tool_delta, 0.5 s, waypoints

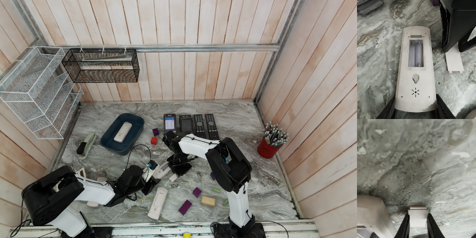R -16 874 392, -14 98 -14, 70 0 -72, 24. L -121 878 376, 56 63 54, 70 0 -72, 48. Camera 891, -1 77 64, 100 1 0

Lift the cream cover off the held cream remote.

R500502500499500500498 L500500500500500500493
